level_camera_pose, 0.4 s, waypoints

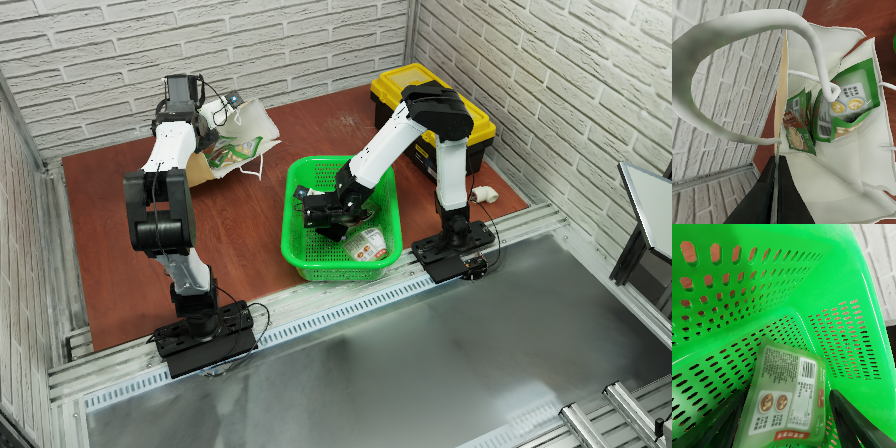R -4 979 1015, -17 65 74, 42 -63 65, 86. L -306 768 1071, -5 58 81, 54 70 -46, 2. Camera 1025, 0 71 70, 100 0 0
R499745504483565574542437565086 L424692518495558581554570454002

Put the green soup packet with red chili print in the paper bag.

R500745503498565576553436556086 L424692518495558581554570454000
